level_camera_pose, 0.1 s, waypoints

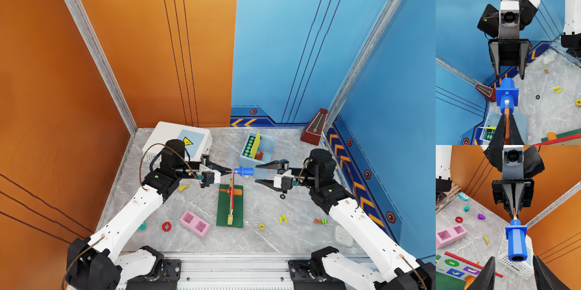R 135 571 353, -98 10 15, 4 -69 73, 45. L 30 562 359, 99 14 6, -6 69 -72, 5. Camera 900, 0 77 64, 100 0 0
R534643338402510515504431573045 L507641340599514506494569428005

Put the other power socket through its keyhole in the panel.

R530643340402510517506431572046 L507641340599514506494569428000
